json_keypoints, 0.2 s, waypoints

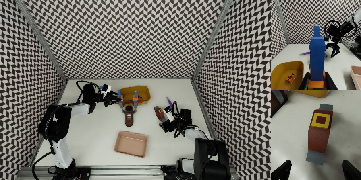R 297 -254 52, 56 44 -70, 56 -82 -7, 88. L 380 44 215, -1 -100 0, -100 1 -2, 25. Camera -114 -56 892, 63 0 -77, -1 -100 -1
{"right": {"points": [230.3, -307.2, 136.8, 266.9, -209.9, 56.3, 327.4, -298.5, 48.5]}, "left": {"points": [381.3, 164.0, 215.5, 357.5, 44.3, 214.5, 402.1, 43.7, 215.5]}}

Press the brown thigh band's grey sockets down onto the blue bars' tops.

{"right": {"points": [242.1, -292.3, 152.8, 287.2, -213.8, 59.4, 327.0, -305.9, 55.2]}, "left": {"points": [381.3, 164.0, 215.6, 369.7, 44.1, 214.9, 389.7, 43.9, 215.4]}}
